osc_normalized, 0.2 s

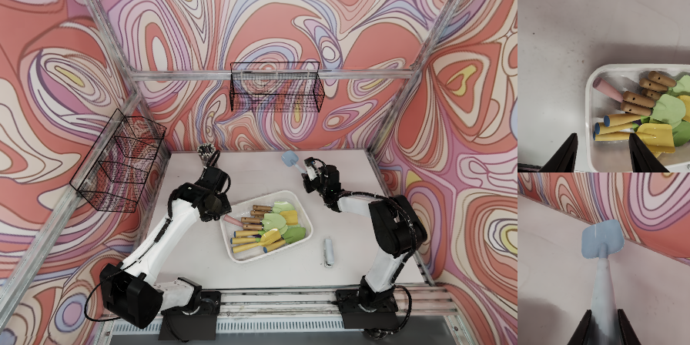R 483 -148 122, 83 33 -45, 43 -89 15, 24. L 267 208 195, 36 -5 -93, 32 -93 17, 50. Camera -122 64 892, 63 0 -78, -1 -100 -1

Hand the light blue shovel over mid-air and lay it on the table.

[0.180, -0.043, -0.241, 0.081, 0.053, -0.090, 1.00, -0.044, 0.317, -0.071, 0.102, -0.072, -0.108, -0.07]
